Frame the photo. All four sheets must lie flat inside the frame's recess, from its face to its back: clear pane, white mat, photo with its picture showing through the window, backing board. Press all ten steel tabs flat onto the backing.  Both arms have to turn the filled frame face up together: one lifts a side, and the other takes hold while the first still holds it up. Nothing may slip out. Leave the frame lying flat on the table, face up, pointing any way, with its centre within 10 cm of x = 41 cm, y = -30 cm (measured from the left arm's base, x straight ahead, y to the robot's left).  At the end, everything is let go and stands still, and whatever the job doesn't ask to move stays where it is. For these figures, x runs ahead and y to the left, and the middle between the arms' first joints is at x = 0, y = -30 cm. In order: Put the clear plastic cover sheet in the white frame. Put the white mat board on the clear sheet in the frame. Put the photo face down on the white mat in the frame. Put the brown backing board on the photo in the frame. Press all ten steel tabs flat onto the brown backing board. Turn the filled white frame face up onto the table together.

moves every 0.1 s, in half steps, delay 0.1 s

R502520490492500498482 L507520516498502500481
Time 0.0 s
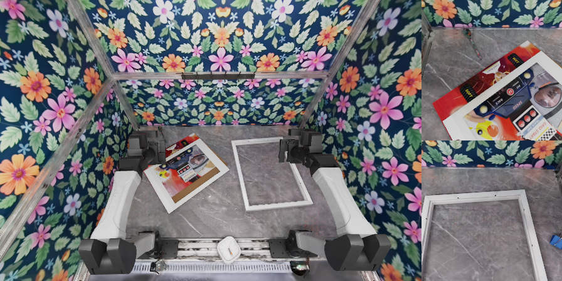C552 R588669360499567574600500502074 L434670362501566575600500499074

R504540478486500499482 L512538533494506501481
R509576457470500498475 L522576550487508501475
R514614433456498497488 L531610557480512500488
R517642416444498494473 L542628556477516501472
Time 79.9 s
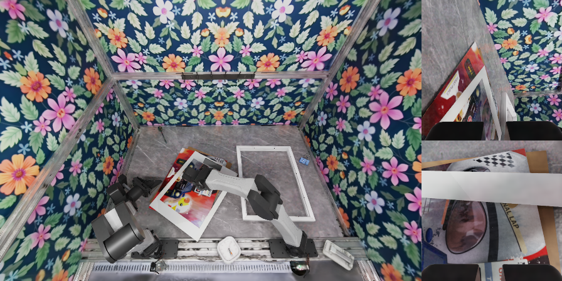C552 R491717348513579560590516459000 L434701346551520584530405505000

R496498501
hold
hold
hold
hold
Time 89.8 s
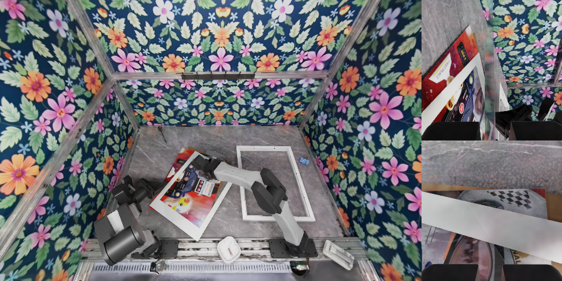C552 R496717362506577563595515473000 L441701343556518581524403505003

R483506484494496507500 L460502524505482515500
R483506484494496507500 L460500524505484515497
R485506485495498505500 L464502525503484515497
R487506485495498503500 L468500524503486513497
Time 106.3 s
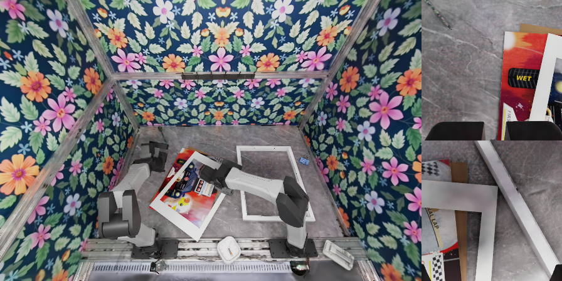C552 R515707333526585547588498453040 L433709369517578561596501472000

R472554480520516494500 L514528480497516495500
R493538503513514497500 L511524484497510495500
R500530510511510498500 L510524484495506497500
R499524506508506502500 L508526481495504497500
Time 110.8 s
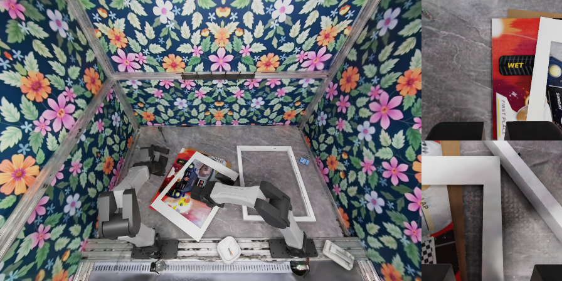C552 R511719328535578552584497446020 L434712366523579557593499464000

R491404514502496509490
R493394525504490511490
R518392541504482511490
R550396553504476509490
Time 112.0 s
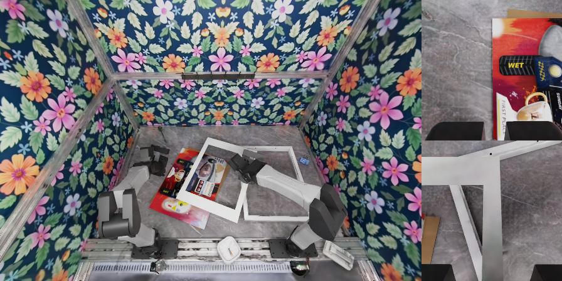C552 R547698348525577559593496465020 L434712366523579557593499464000

R622492511489460492490 L519504498502500500500
R619494506491462492490 L538510494504500499500
R616496504493462494490 L568526479
R613498505495462495490 L590536468
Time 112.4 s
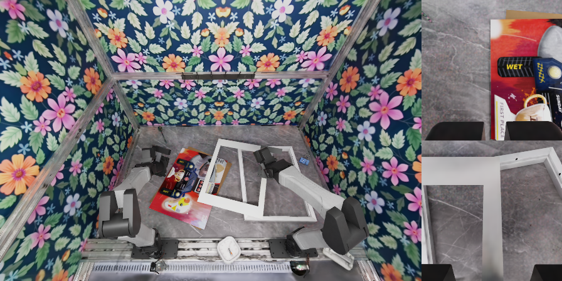C552 R569697352523578559596492473020 L437714366523578558593500464000

R611498507495462497490 L574530468
R609498508495462497490 L546518477498492498500
R606504512496460497490 L516510491500492498500
R603508513500460498490 L506508499504494499500
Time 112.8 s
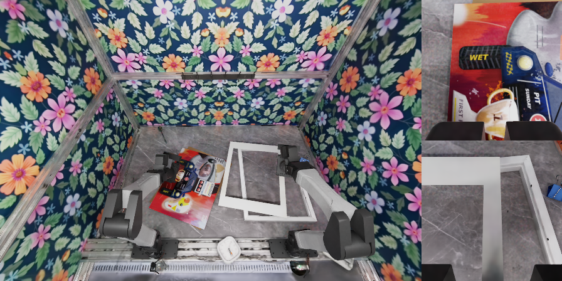C552 R592698354520579558598490481020 L448721361524579556593498462000

R576510510500462498490 L504512499
R546512505498466500490 L505520495
R511512504498472502490 L505516495
R495508505500478502490 L508510493
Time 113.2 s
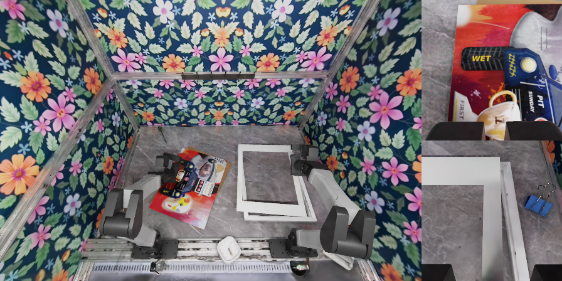C552 R607699355515579559599488490020 L448723362523578559593499464000

R492500507502484502490 L508508493
R493500505502490502490 L508508493
R495500503502492502490 L508508493
R497500504502494502490 L508508493
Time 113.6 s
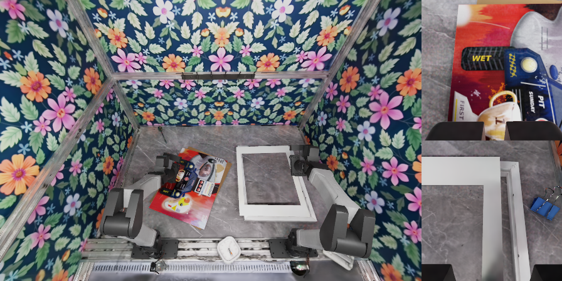C552 R606699356511580559599489496020 L448723362523578559593500464000

L506508493
L504508493
L504506493
L504506493
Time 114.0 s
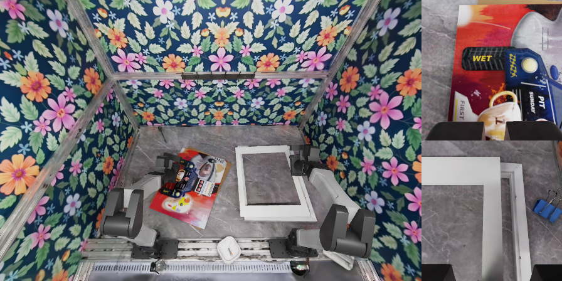C552 R606699356509579560599490498020 L448723362522577559594500465000

L504506493
L504506493
L504506493
L504506493
R516504501 L504506493
R530510502 L504506493
R548514506502498498490 L504506493
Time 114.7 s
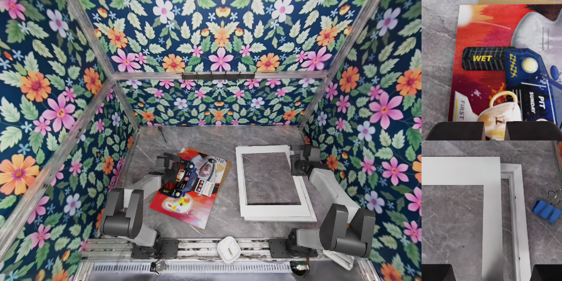C552 R607700357509579560599490498020 L448723362522577559594500465000

R554516507 L504506493
R547528508 L504506493
R539540508498494500490 L504506493
R519544508498492500490 L504506493
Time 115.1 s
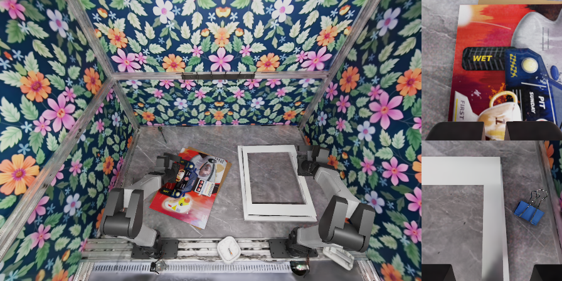C552 R617703358511578562599489496020 L448723362522577559594500465000

R504544503498494502490 L504506493
R494530499 L504506493
R494514499 L504506493
R496504499 L504506493
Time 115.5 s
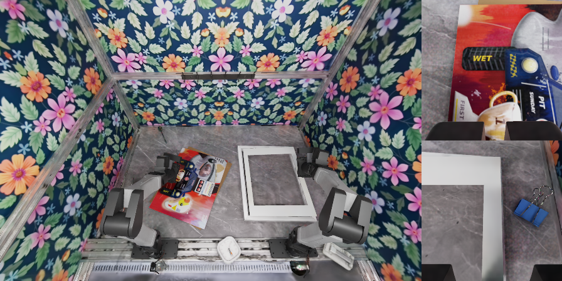C552 R619709359510578562599489498020 L448723362522577559594500465000

L504506493
L504506493
L504506493
L504506493
L504506493
L504506493
L504506493
L504506493
L504506493
L504506493
R494508501 L504506493
R489516504500498500490 L504506493
R485518503 L504506493
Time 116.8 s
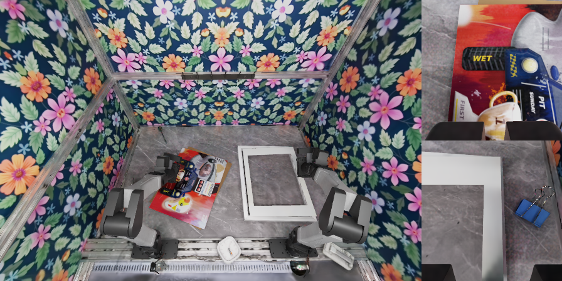C552 R619709360509578562599489498020 L448723362522577559594500465000

R479514502 L504506493
R477512503498500502490 L504506493
R480512506 L504506493
R487516501497502504490 L508508489
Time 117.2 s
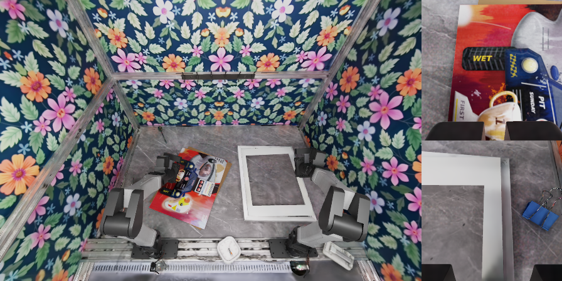C552 R616711361508577563600490500020 L448723362522577559594500465000

R491520496499502506490 L515510489496500497500
R493520494499502506490 L524510484
R493520492498502508490 L533510480495500497500
R495514493499502506490 L540510476493502496500
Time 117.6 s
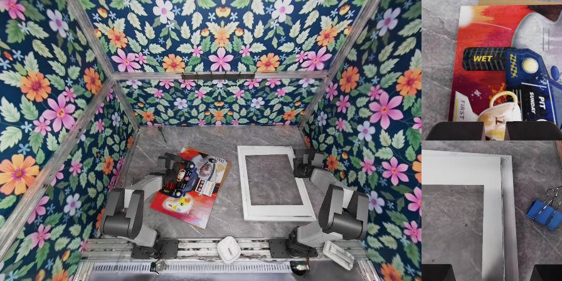C552 R616713361507577563600492500020 L449723362520577561594502466000

R495510495 L543510472493502494500
R495506495497500504519 L541510472493502494500
R495506495497500504519 L539510471493500494500
R495504495497500504518 L539510471493502494500
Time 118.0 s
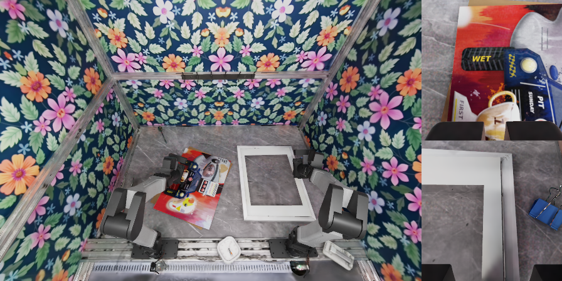C552 R615714361506577563600493500029 L454723361520577561594503466000

R497504495 L536510473493502492500
R499492496 L525510477493502494500
R499478496 L517510479491502494500
R498452502 L499508485493502494500
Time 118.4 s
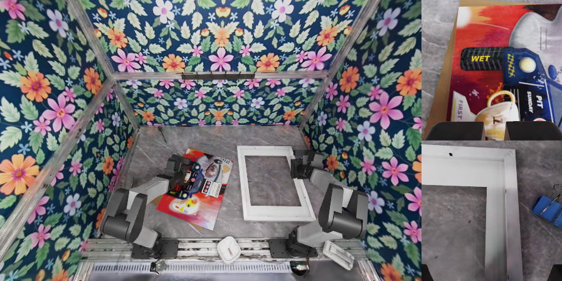C552 R614715360504579561600495500038 L458723360520577561594503466000

R498422512507502497500 L486506491493502494500
R490396516511502494500 L488506489493504494500
R490372529520502492500 L492506488493504496500
R495390534520502492500 L492506488494504499500
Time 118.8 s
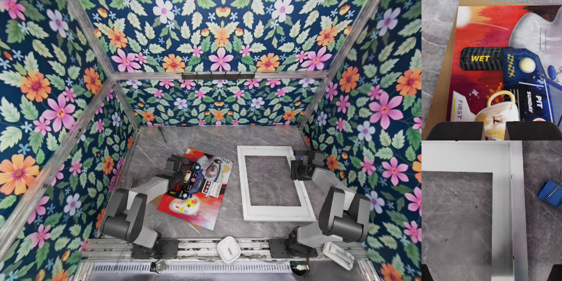C552 R612711356501583556600498501038 L458723360522577561594500466000

R504422531518504492500 L492506490494504499500
R508450522514506493500 L492506488494504499500
R507460516509506494500 L492506488494504499500
R507460516509504494500 L492504490494502501500
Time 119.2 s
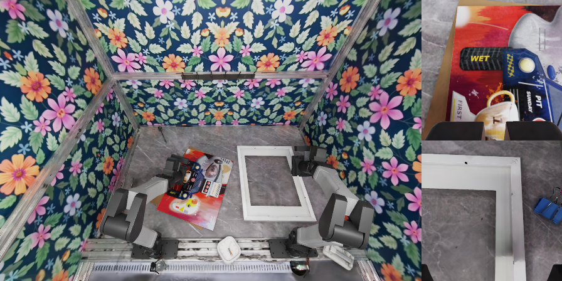C552 R611704358502581559600497501038 L458723359523576560594499465000

R507460516509504494500 L493504492
R507462518511504494500 L495502495
R505470513509502496500 L494502499
R505486507 L494502499
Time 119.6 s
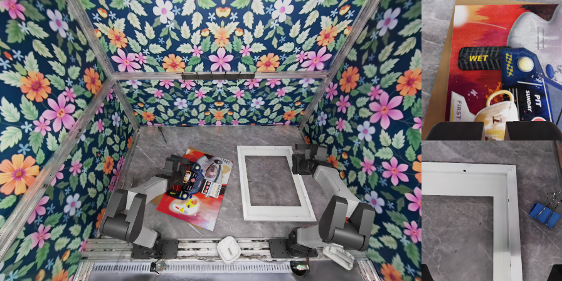C552 R611700359504579562600495500038 L458723359524577559593498464000

R502496502 L496502499
L496502499
R500502500 L496502499
L496502499
L496502499
L496502499
L496502499
L496502499
R482480507506502499494 L496502499
R465460511515506499494 L496502499
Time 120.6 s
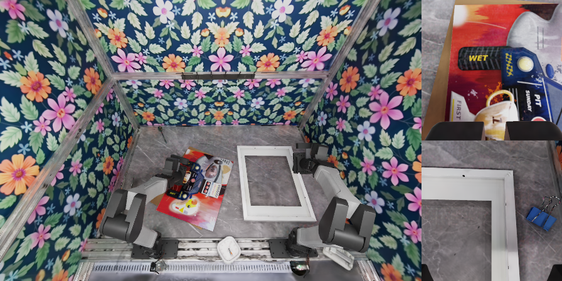C552 R611699359505578563600494499035 L458723359524577559593498464000

R419464518515512505500 L496502499
R385480521512520511500 L496502499
R363510512505528517500 L496502499
R363528502502534521500 L496502499
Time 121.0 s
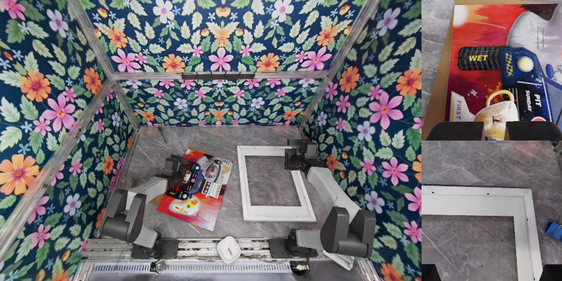C552 R596693363504573569600496499032 L458723359524577559593498464000

R369538491502540521500 L496502499
R373550482500540520500 L496502499
R376564468498540520494 L496502499
R379570461498540520494 L496502499
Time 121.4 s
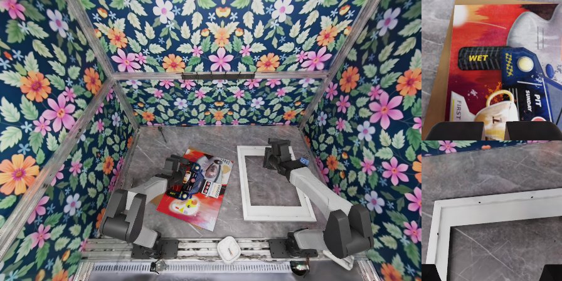C552 R569693364502568573599507490030 L458723359524577559593498464000

R384570449502538519500 L496502499
R386564448506538520500 L496502499
R393564437508536520500 L496502499
R397562434512534521500 L496502499
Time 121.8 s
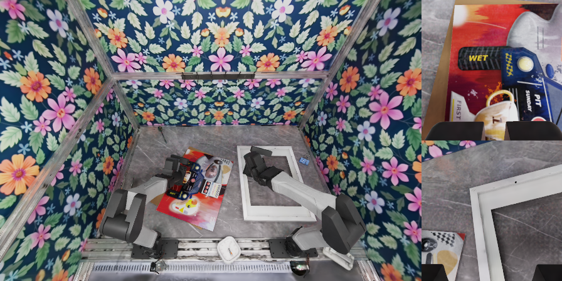C552 R544698357502566575596519481026 L458723359524577559593498464000

R404564423516532520500 L496502499
R409564418518530520500 L496502499
R424574413519526518500 L496502499
R434580413521522517500 L496502499
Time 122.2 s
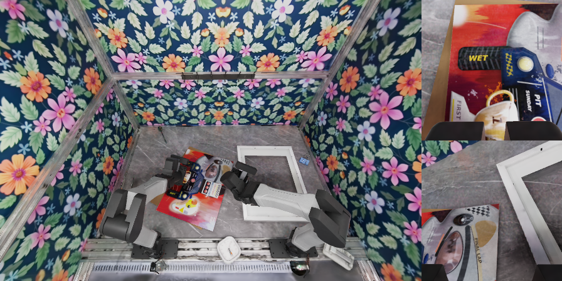C552 R522704343500559581591533477026 L458723359524577559593498464000

R474582439513520505500 L496502499
R507580465507518495500 L496502501
R530566492504516493500 L496504501
R533558499502512492500 L496506499
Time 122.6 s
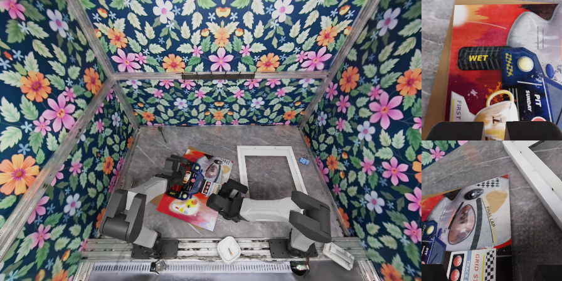C552 R512712333501553585588540474026 L458723359524577559593498464000

R531556498500506492500 L496508499
R529556496498504489500 L496510499
R532552492497502487500 L494510499
R532546492497502487500 L495510497
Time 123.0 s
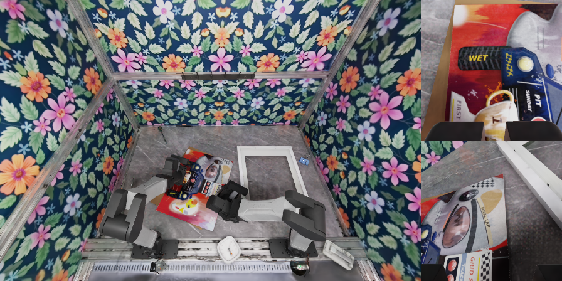C552 R513716334503551586587542472026 L458723359524577559593498464000

R530538492496502489500 L495510497
R528538494496502489500 L495510497
R528538494496502489500 L495510497
R528538494497502487500 L495510497
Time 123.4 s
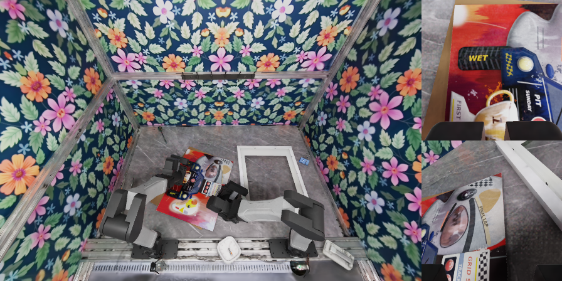C552 R513717334503551586587541472026 L458723359524577559593498464000

R526530493496502489500 L495510497
R515516497499502494500 L495510497
R508506500 L495510497
R506504499 L495510497
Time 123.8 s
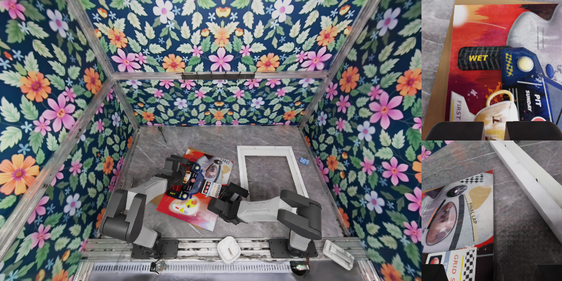C552 R516720333506552585588538471026 L458723359524577559593498464000

R504504499 L495510497
R504504499 L495510497
R504504499 L495510497
R502504498 L495510497
R502504498 L495510497
R502504498 L495510497
R502504498 L495510497
L495510497
L495510497
L495510497
L495510497
R499502504 L495510497
R494500509 L495510497
R486500509 L495510497
R479500512 L495510497
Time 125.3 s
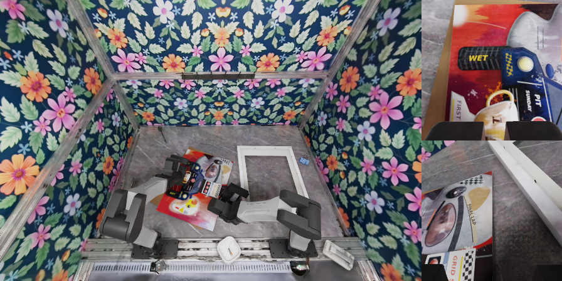C552 R516720333506551586588537471026 L458723359524577559593498464000

R475500513 L495510497
R470500516 L495510497
R466500515496500507500 L495510497
R466500515494500509500 L495510497
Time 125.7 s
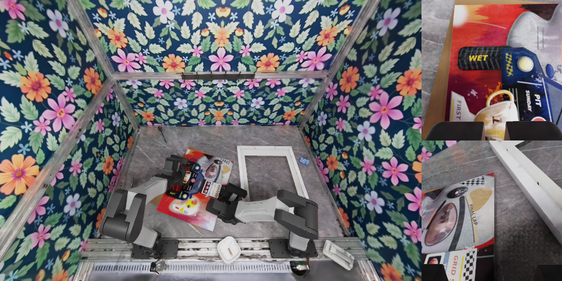C552 R515720333508550586590534472026 L458723359524577559593498464000

R500500500500500500500 L495510497
R500500500 L495510497
R511500496 L495510497
R509500496 L495510497
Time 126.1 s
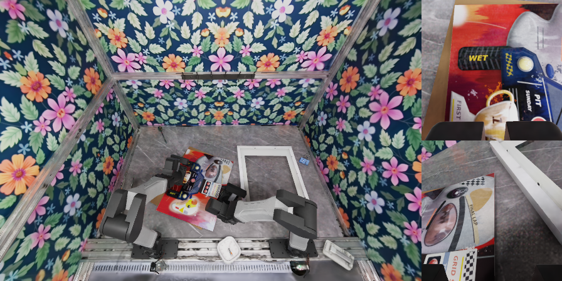C552 R515721333509550586590533472026 L458723359524577559593498464000

R509502498 L499510496
R509502498 L501512494
R509502498 L506512493
R509504498 L512512490
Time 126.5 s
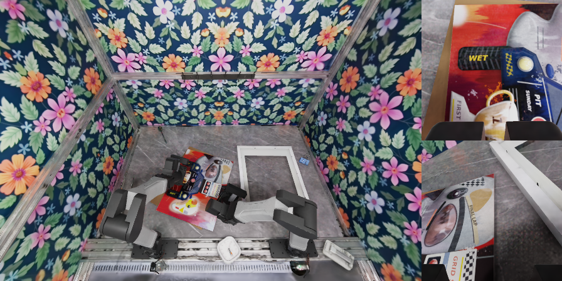C552 R515721333509549587590534472025 L458723359524577559593498464000

R509504498 L517512489
R509504498 L521512488
R507504497 L526512485
R507504497 L530512484
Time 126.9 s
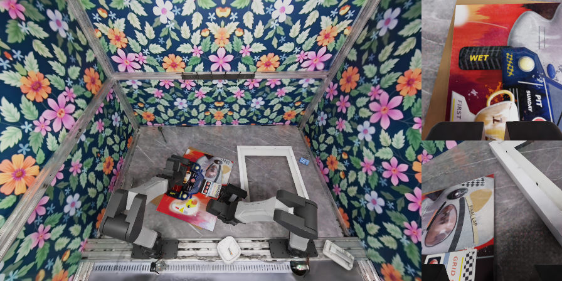C552 R516721333508549587589535472025 L458723359522577560594501465000

R505504497 L532512482
R504504499 L534512483495502493500
L534512483496504491500
L534512483496504491500
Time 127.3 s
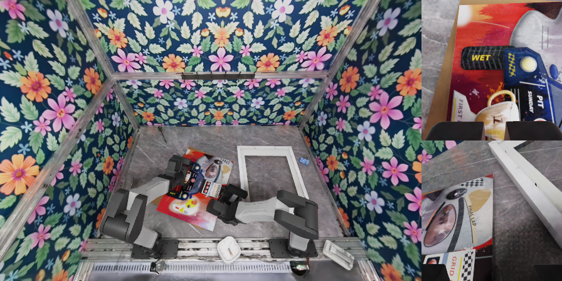C552 R516721333508549587589535472024 L458723359518578561594504467000

L534512483494506491500
L534512483494506489500
L534512483494506489500
L534512483494506489500
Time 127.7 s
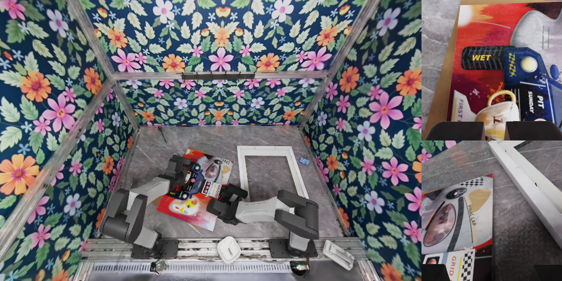C552 R516721333508549587590534472024 L458723359517577561595505468000

L534512483494506489500
L534512483494506489500
L534512483494506489500
L534512483494506489500
L534512483494506489500
L534512483494506489500
L534512483494506489500
L534510483494506489500
L534508483494508489500
L537506481494508489500
L539504481494508489500
L543504480494506489500
L547504481496508489500
L549504482496508489500
L547504479494506489500
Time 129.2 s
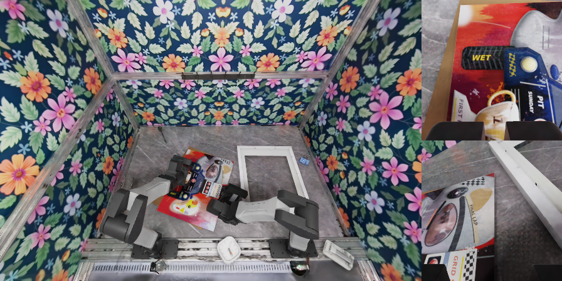C552 R516721333508550587590534472024 L459723358517578561595505468000

L543504480494506489500
L541504482494506489500
L538504483495506487500
L538504485497506487500
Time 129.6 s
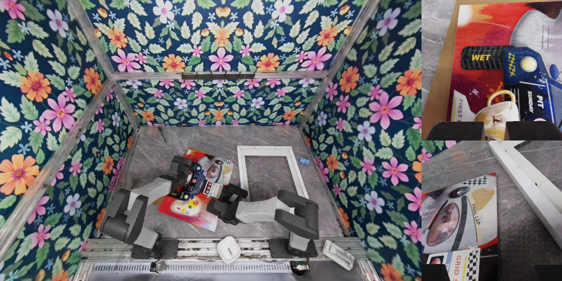C552 R516721333508550587590534472024 L460723358516578561595505468000

L538504485494508489500
L536504483494508489500
L538504485494508489500
L538504485497508487500
L538504485497508487500
L536504483494508489500
L538504483494508489500
L538504483494508489500
L538504485497508487500
L538502485497508487500
L538502483494508489500
L542500482494508489500
L544500483497508487500
L548498483497508487500
L549500482497508487500
L546500483495506487500
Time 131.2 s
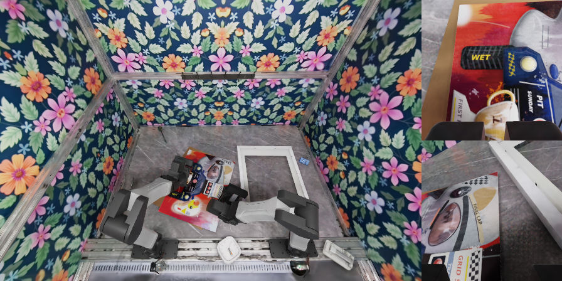C552 R516721333508550587590534472024 L461723357516578561595505468000

L542500484495506487500
L542500484495508487500
L544498487497508487500
L544498487497508487500
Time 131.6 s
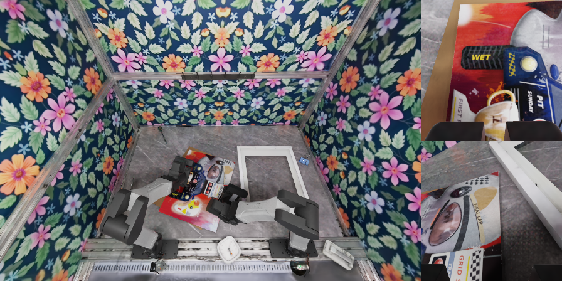C552 R516721333508550586590534472024 L461723357516578561595506469000

L544498487497508487500
L542498486497508485500
L541498488497510485500
L540500486495510485500
